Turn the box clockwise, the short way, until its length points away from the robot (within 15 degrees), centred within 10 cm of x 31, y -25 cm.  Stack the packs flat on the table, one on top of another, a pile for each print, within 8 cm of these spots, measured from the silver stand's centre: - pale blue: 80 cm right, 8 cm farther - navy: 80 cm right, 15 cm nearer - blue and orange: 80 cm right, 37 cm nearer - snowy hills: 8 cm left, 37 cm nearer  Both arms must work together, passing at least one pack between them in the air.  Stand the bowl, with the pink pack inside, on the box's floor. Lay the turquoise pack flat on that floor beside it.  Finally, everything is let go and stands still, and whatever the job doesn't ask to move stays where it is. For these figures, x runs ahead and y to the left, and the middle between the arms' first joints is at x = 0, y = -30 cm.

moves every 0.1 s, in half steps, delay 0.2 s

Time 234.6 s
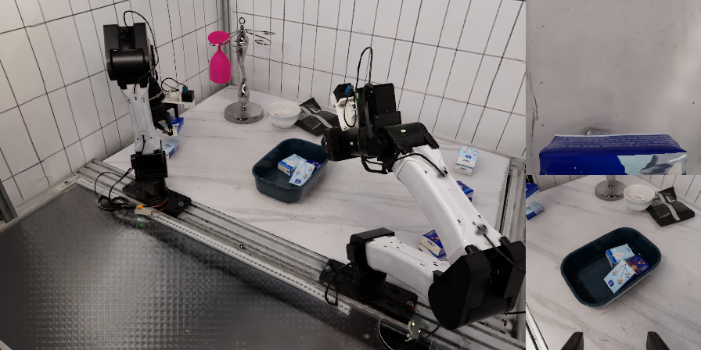C536 R540619442473550582595499532041 L431659523539592496489501401062

L478542499495500506500
L488542493492500504500
L493542487492500501500
L493538487492500501500
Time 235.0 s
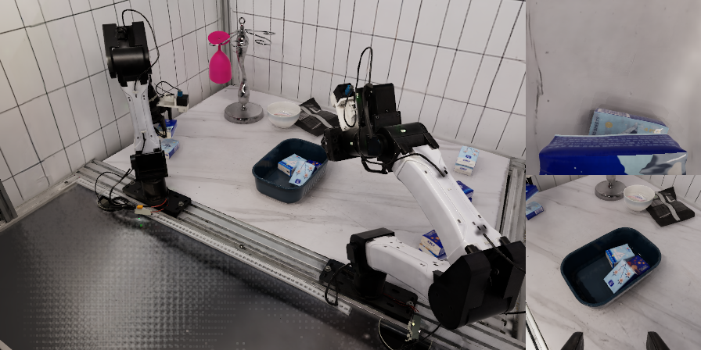C536 R540619442473550582595499532041 L426663527535594500492503400062

L494536485492500501500
L494534485492500501500
L494536485492500501500
L495534484490500500500
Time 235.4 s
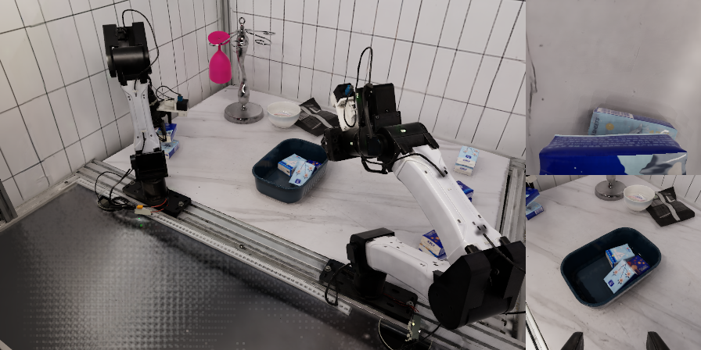C536 R540619442473550582595499532041 L425667527534594501492504400062

L496526482490500500500
L497520480490500500500
L499518479490500500500
L499516479488500499500
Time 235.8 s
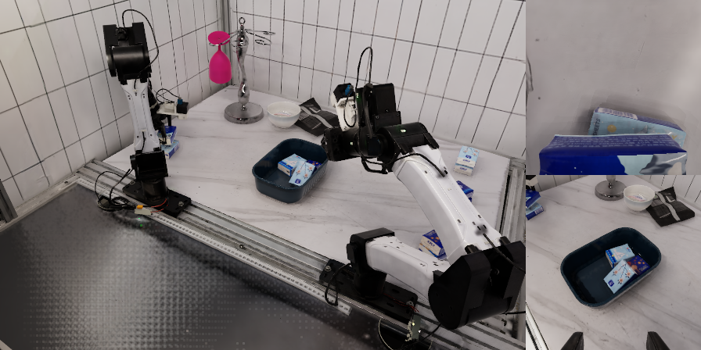C536 R540619442473550582595499532041 L425669528534594501492504400062

L499516479488500499500
L500514480490500500500
L502508484493500500500
L503504490
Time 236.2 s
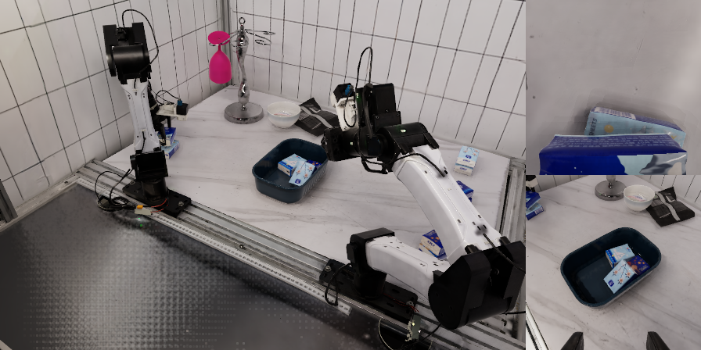C536 R540619442473550582595499532041 L424671527534594500492502400062

L501500496
L501500496
hold
hold
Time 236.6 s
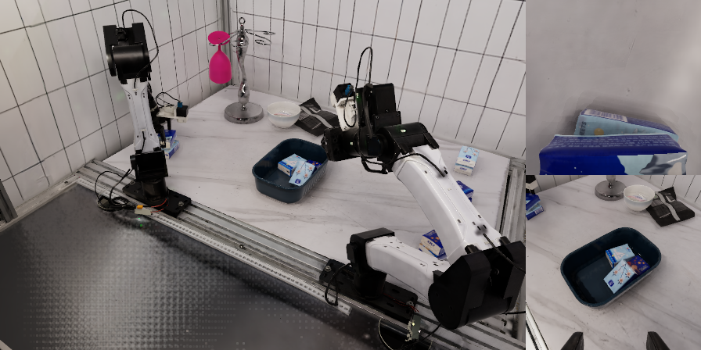C536 R540619442473550582595499532041 L424671525533594498492500400062

hold
hold
L500500500500500500528
L500500500500500500528
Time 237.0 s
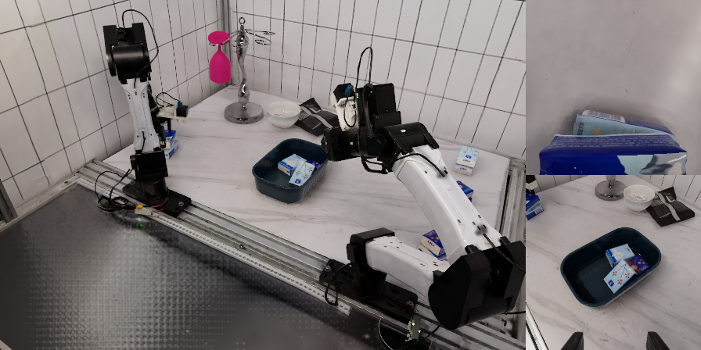C536 R540619442473550582595499532041 L424671525534594497492500400062

L500500500500500500517
hold
hold
hold
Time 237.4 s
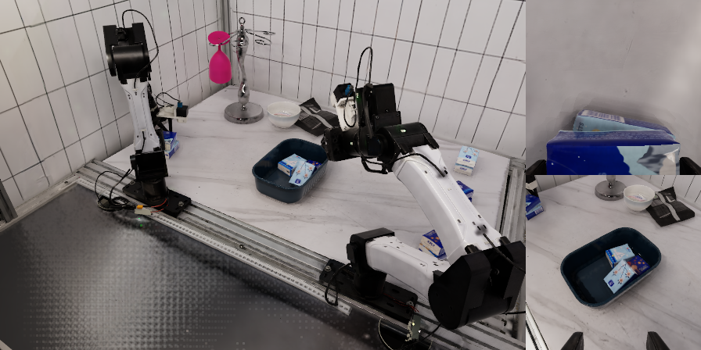C536 R540619442473550582595499532041 L424671525534594497492500400089

L497476500
L492452501
L502420497502502501500
L516394495508506503500
L545410477510510503500
L569434462510512503500
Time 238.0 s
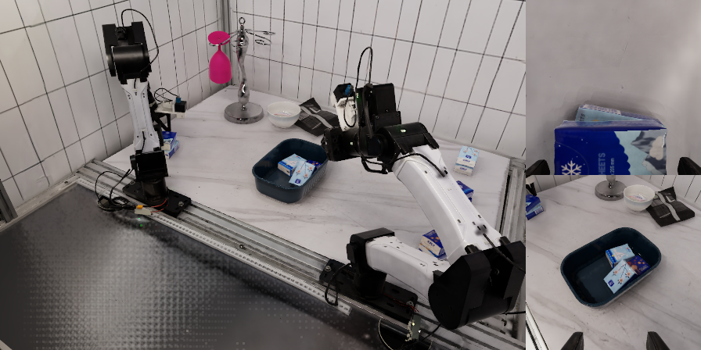C536 R540619442473550582595499532041 L424664525534594497492499400089

L582462455509510502500
L558482467
L556486473506500502500
L560486478509500502500
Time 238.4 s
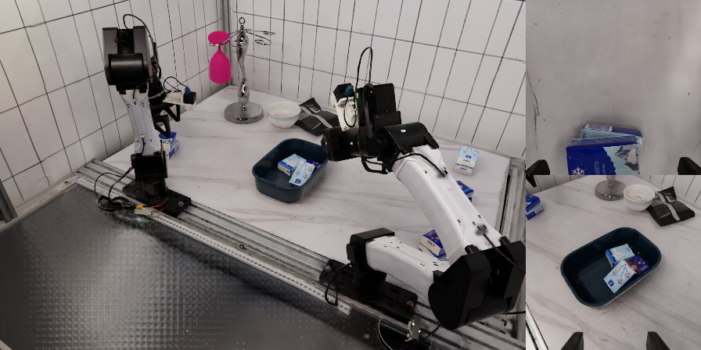C536 R540619442473550582595499532041 L434656520532595499482504402089

L579484472513504503500
L555484487513498503500
L554488491516496502500
L559492489516496502500
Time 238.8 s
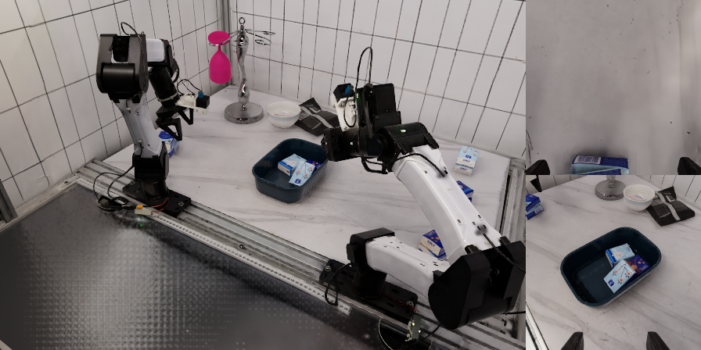C536 R540619442473550582595499532041 L444655513531595498476505403089

L576492483518500503500
L556488495517496501500
L556488500517492501500
L561492496517494501500
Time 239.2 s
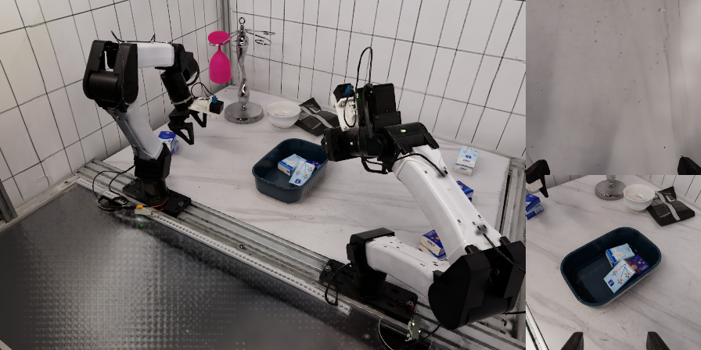C536 R540619442473550582595499532041 L454655507528596500470509405089

L581490486518500499500
L561488496518494496500
L562488502518492496500
L570488498519492495500
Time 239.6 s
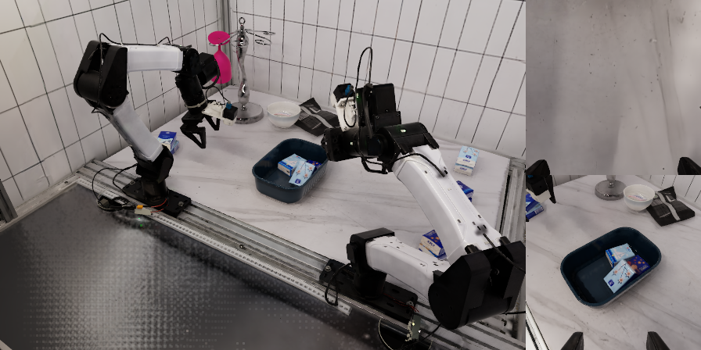C536 R540619442473550582595499532041 L465655502525597502463511408089

L587488488521498496500
L568488499518494493500
L570488504518492493500
L582482502520494490500
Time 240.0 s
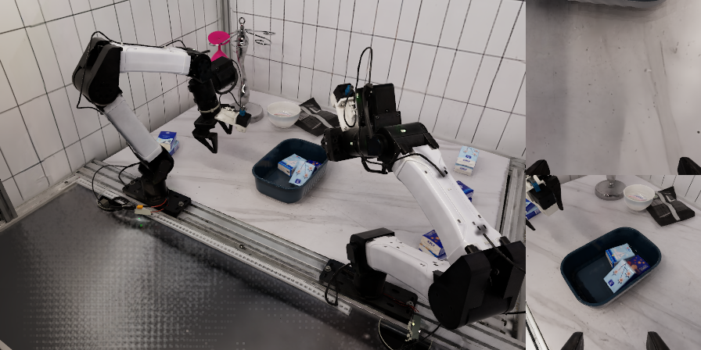C536 R540619442473550582595499532041 L474656496522597505458514410089

L603480491521500489500
L584476502518496486500
L586474506519494485500
L593476501519496485500
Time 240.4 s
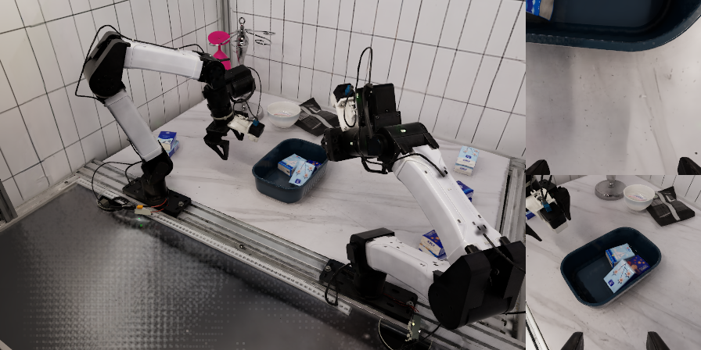C536 R540619442473550582595499532041 L481657492519598508454516412089

L608478487520502487500
L589480492517498485500
L588478494515498484500
L593478491515498484500
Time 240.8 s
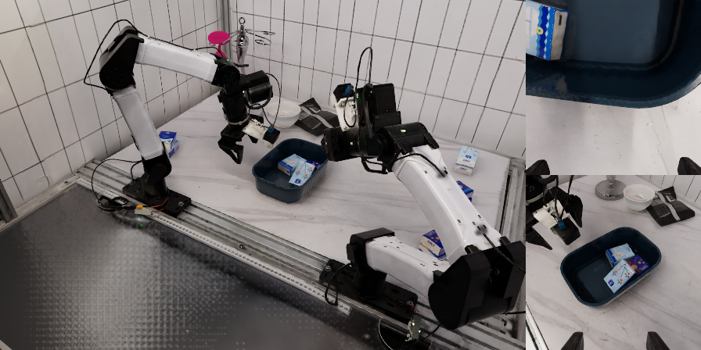C536 R540619442473550582595499532041 L493658488518597513450521416089

L607482481517502485500
L588484487514500485500
L588484487514500485500
L591482487515500484500
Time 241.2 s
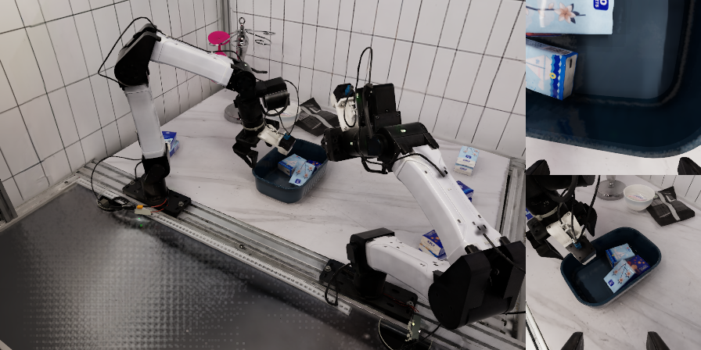C536 R540619442473550582595499532041 L502659485518597516447523419089

L597484481514502485500
L589486480511502486500
L577484488511500486500
L569482492509498484500
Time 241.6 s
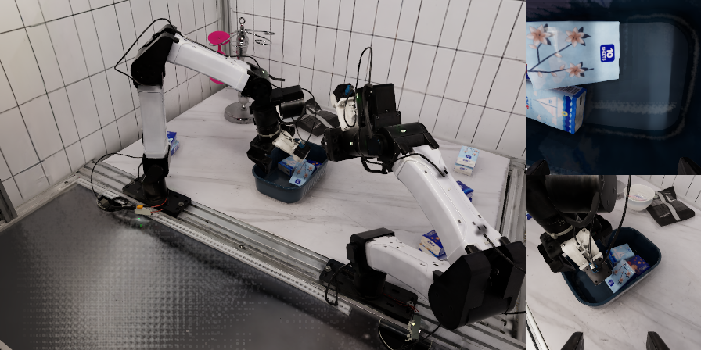C536 R540619442473550582595499532041 L511660481518596520443526422089

L562482492509500484500
L557482491508500483500
L553482493507498485500
L552482495507498485500
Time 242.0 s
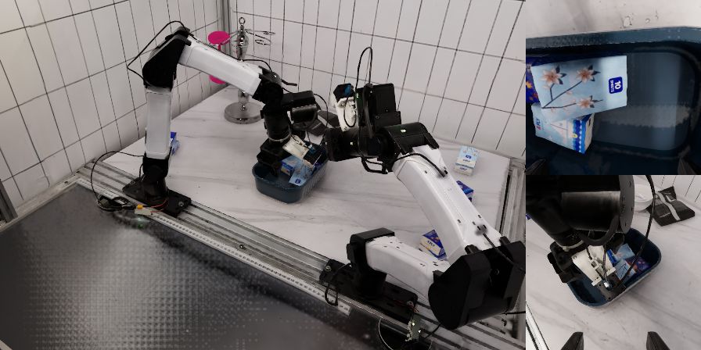C536 R540619442473550582595499532041 L517661479518596522441528424089

L552482495507498485500
L550484493507498485500
L548482494505498484500
L544482496504498485500
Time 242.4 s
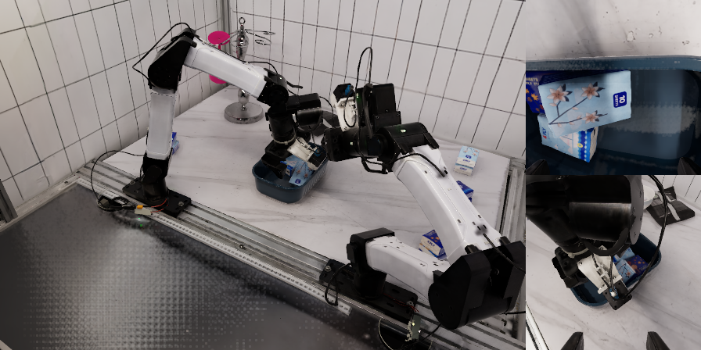C536 R540619442473550582595499532041 L520662478518595524440530426089

L538480499504496485500
L537480498504496485500
L531480499504496485500
L531482499504496485500
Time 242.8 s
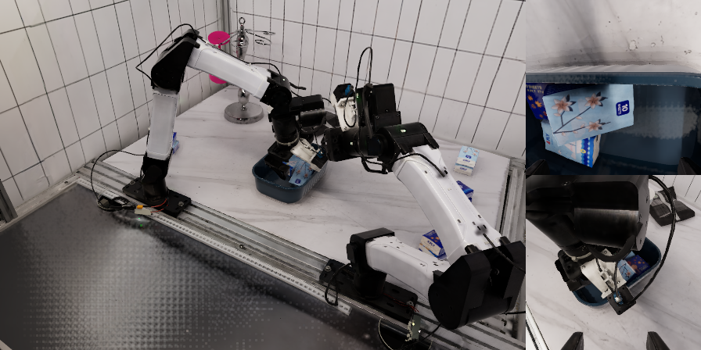C536 R540619442473550582595499532041 L522662478519595524440530426089

L531482499504496485500
L528484499503498487500
L521488499500498490500
L512494501499498494500
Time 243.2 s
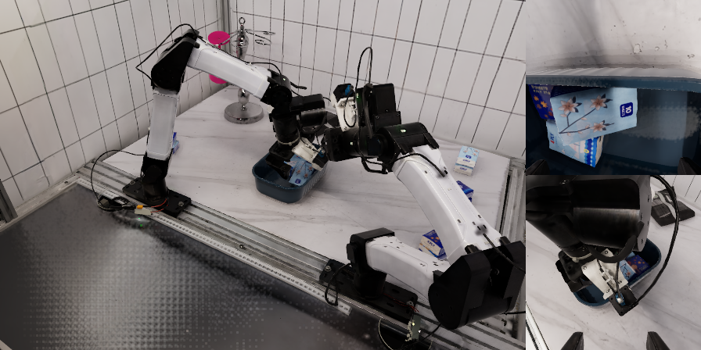C536 R540619442473550582595499532041 L523661477520595525441532426089

L504498501
hold
hold
hold
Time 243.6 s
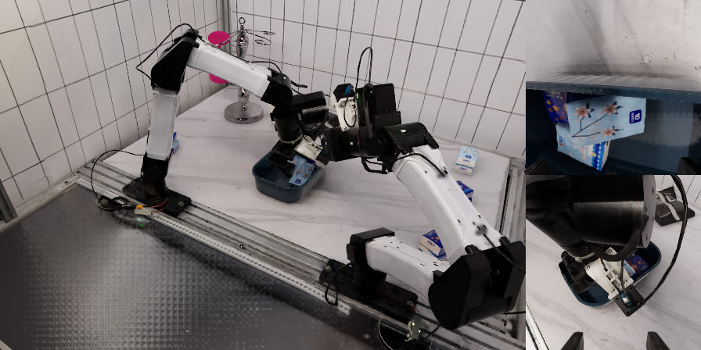C536 R540619442473550582595499532041 L525660477524594526443535426089

L502504504502498501500
L505508506503496500500
L508514509503494500500
L509516512502492497500
L511528516501494498500
L512538517
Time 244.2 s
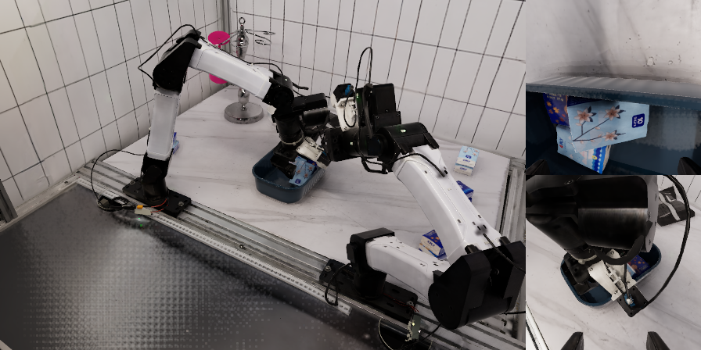C536 R540619442473550582595499532041 L526661478523594527444535425089

L508544516
L502544517
L499540512
L499534512
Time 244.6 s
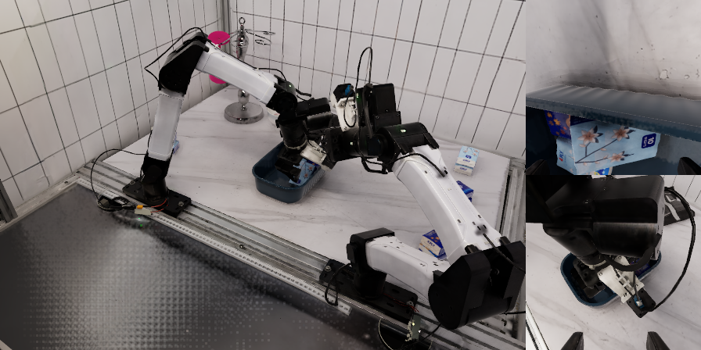C536 R540619442473550582595499532041 L529665479524593527446536424089

L497532510
L494532511
L493532510
L491532508
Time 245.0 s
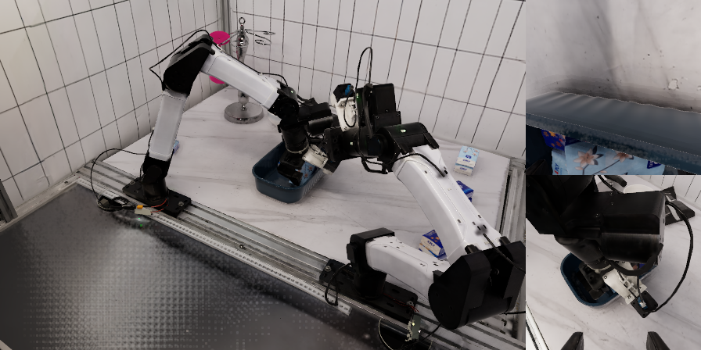C536 R540619442473550582595499532041 L531668481525593528448537423089

L491528508
L488524506
L486518505
L485516503501502506500
